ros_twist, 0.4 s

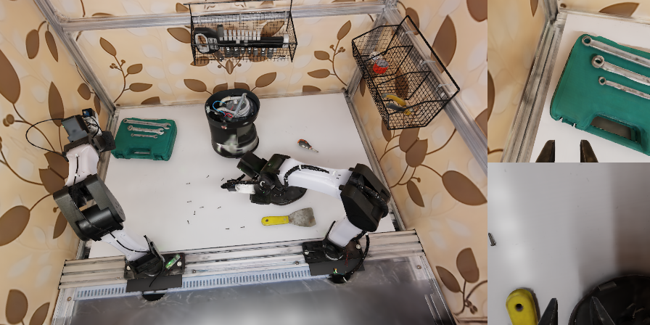R 193 -58 80, 10 19 -98, 99 -15 7, 26. L 424 474 174, 69 13 -71, 18 -98 -1, 19. Camera -190 -1 956, 52 -2 -86, -8 -100 -2

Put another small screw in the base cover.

right_twist: {linear: {x: -0.101, y: 0.082, z: -0.029}, angular: {x: -0.17, y: 0.09, z: 0.13}}
right_gripper: {position: 0.026}
left_twist: {linear: {x: 0.000, y: 0.000, z: 0.000}, angular: {x: 0.00, y: 0.00, z: 0.00}}
left_gripper: {position: 0.019}
